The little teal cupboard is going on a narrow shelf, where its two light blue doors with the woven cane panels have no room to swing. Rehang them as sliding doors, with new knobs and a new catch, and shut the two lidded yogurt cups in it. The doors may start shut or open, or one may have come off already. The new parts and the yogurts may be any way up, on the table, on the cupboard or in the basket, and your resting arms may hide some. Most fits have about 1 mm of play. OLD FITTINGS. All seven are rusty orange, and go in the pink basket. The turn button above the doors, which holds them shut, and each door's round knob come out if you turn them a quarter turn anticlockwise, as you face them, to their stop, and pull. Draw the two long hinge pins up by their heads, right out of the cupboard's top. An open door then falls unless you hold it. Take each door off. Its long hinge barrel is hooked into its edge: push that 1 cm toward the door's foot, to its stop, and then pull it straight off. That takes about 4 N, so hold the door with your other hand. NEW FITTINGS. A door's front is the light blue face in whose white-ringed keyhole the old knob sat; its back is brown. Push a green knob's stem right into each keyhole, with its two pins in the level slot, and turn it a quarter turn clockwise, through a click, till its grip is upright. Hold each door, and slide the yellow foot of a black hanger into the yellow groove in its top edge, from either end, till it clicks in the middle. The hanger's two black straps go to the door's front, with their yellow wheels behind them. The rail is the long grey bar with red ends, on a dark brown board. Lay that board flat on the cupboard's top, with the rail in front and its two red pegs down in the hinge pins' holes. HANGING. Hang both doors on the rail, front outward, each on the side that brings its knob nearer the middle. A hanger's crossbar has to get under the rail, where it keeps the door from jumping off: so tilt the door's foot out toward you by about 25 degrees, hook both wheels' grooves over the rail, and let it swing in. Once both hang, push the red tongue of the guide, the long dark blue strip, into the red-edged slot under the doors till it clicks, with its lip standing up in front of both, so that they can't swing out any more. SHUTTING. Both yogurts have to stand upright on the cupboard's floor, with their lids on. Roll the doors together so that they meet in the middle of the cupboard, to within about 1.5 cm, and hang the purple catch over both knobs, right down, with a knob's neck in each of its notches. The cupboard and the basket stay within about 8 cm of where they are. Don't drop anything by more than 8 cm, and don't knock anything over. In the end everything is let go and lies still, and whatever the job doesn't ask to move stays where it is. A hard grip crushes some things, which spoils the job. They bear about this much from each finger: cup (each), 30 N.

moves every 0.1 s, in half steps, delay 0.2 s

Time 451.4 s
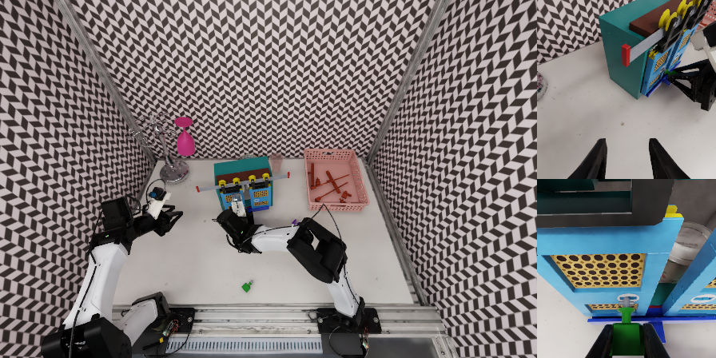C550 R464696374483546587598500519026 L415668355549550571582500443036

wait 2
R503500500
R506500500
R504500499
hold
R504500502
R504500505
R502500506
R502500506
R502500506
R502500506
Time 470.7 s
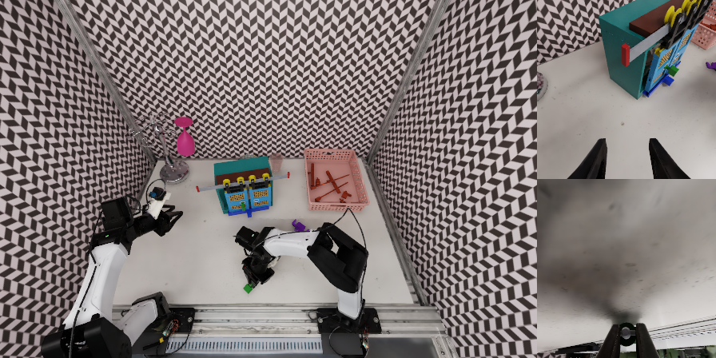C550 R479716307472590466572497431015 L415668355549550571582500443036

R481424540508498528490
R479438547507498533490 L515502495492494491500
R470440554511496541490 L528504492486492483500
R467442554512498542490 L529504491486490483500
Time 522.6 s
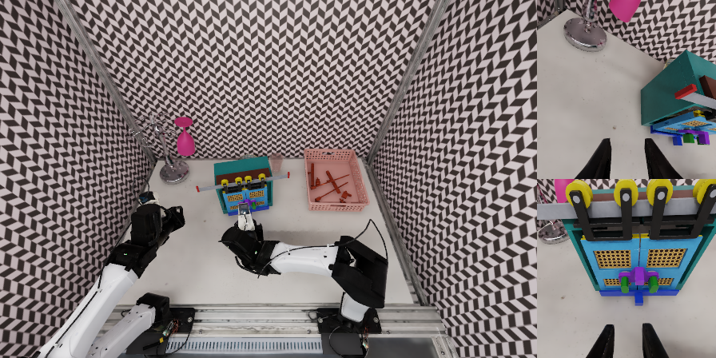C550 R472679354480539590598502521025 L414668355500550587588459524029

R503502500
R500496503
hold
hold
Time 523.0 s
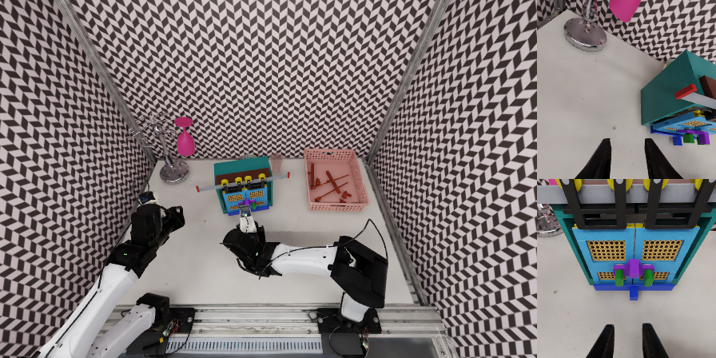C550 R474682353481541589598500521025 L414668355500550587588459524029

hold
hold
hold
hold
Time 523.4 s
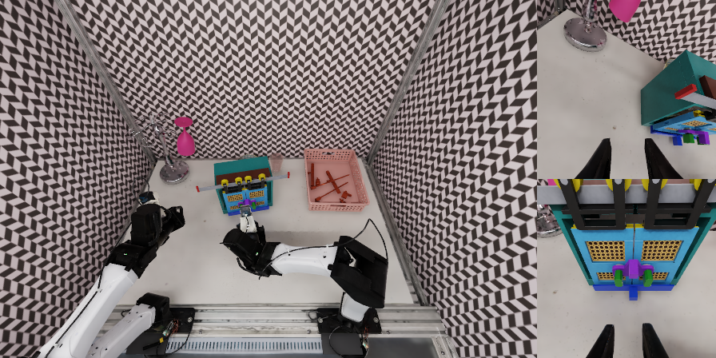C550 R474682353481541589598500520025 L414668355500550587588459524029

hold
hold
hold
hold
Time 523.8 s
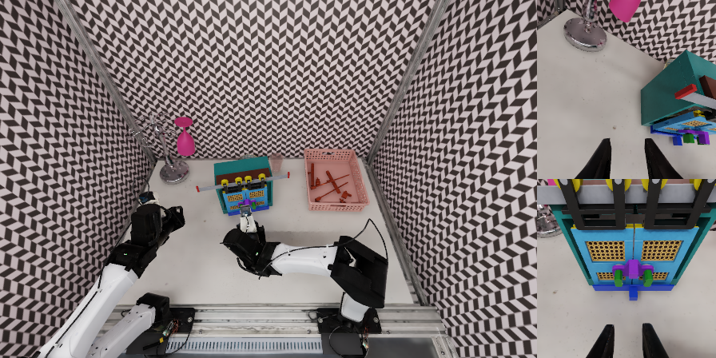C550 R474682353481541589598500520025 L414668355500550587588459524029

hold
hold
hold
hold
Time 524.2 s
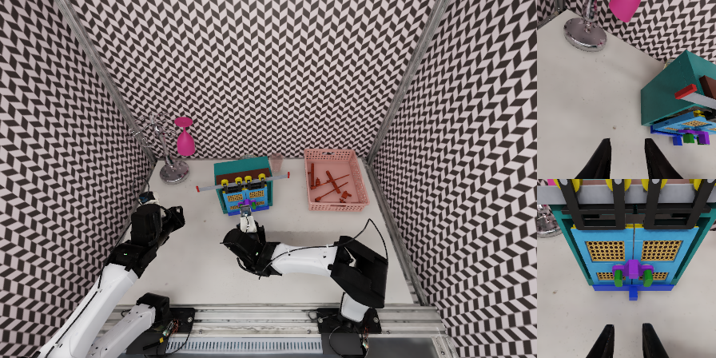C550 R474682353482541589598500520025 L414668355500550587588459524029

done
